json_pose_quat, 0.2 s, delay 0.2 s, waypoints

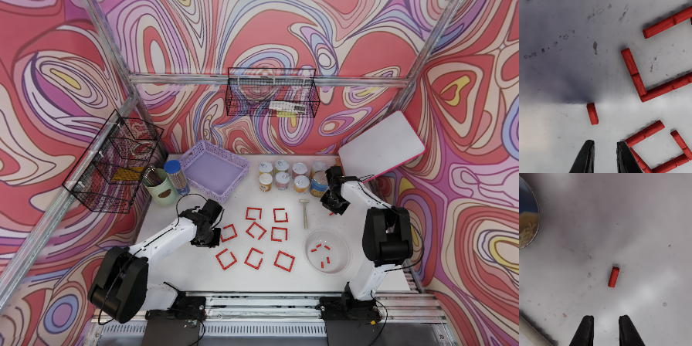R 367 -306 67, 17 -15 -97, -66 -75 0, 18. L 220 209 55, 12 0 -99, -2 -100 0, 19. Camera -101 17 896, 63 0 -78, 0 -100 1
{"right": {"position": [0.367, -0.306, 0.067], "rotation": [0.041, 0.930, -0.350, 0.104], "gripper": 0.018}, "left": {"position": [0.220, 0.209, 0.055], "rotation": [0.000, 0.998, -0.012, 0.060], "gripper": 0.019}}

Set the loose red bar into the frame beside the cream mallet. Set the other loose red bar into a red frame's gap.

{"right": {"position": [0.371, -0.316, 0.055], "rotation": [0.062, 0.904, -0.408, 0.112], "gripper": 0.019}, "left": {"position": [0.222, 0.216, 0.050], "rotation": [-0.007, 0.997, 0.039, 0.060]}}
